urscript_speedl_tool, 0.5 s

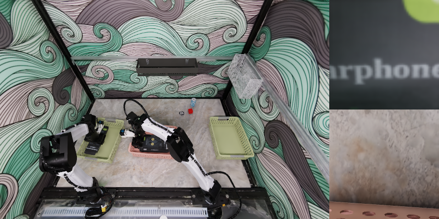R -187 831 441, -30 95 -1, 2 1 100, 83. L -458 854 455, -16 97 19, 98 19 -12, 70. Camera 883, 0 76 65, 100 1 0

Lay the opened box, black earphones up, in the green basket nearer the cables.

speedl(in_tool([0.002, -0.003, 0.000, 0.00, 0.00, 0.00]), a=5) # right
rq_move(27) # right
speedl(in_tool([0.000, 0.001, 0.000, 0.00, 0.00, 0.00]), a=5) # left
rq_move(77) # left
